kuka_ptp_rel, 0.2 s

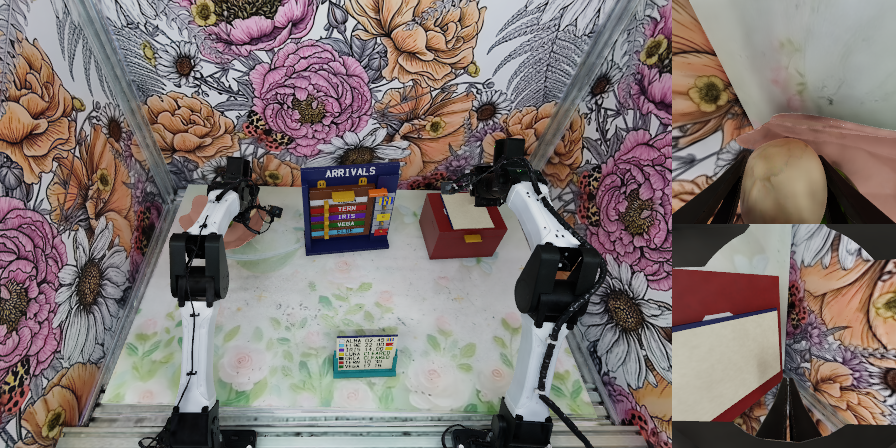R joints -4 125 118 -39 -6 -96, 585 -333 193, 69 4 -72, 72 5 69, 2. L joints -1 145 128 -38 -4 104, 626 307 68, 58 7 -81, -79 26 -55, 67. Camera -140 58 887, 65 -2 -76, -1 -100 2

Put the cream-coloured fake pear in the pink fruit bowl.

R: GRIP(0.0)
L: PTP_REL {A1 0.02, A2 0.14, A3 0.12, A4 -0.01, A5 0.01, A6 0.01}
L: GRIP(64.3)
